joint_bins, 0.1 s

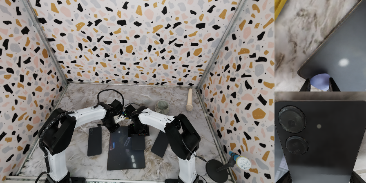R joints 42 112 78 -55 0 39, 263 -65 33, 1 0 -100, 6 -100 0, 80. L joints -34 112 74 -48 1 12, 303 99 26, 6 -6 -100, -72 -70 -1, 28. Camera -99 -40 831, 68 -1 -74, 1 -100 3

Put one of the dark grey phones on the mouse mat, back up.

128 128 128 128 128 128 145 128 128 128 128 128 128 53
